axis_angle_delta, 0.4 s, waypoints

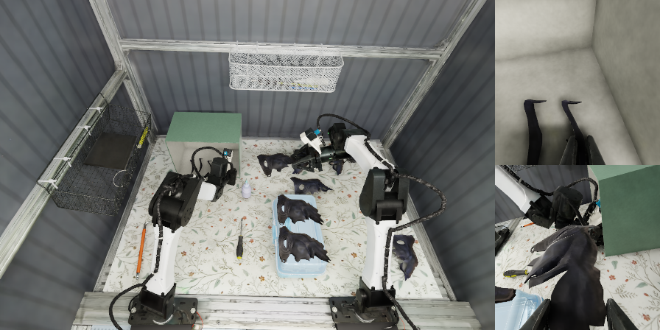R 453 -127 190, -1 95 -31, 97 -6 -22, 46. L 546 127 21, 83 -21 -52, -25 -97 -1, 7. Camera -114 58 877, 62 -1 -78, -1 -100 1

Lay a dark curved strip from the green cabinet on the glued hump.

right position: 0.0 0.0 0.0; gripper: 4.1
left position: -1.0 0.3 1.6; rotation: 0.14 0.90 0.42 0.6; gripper: 0.3
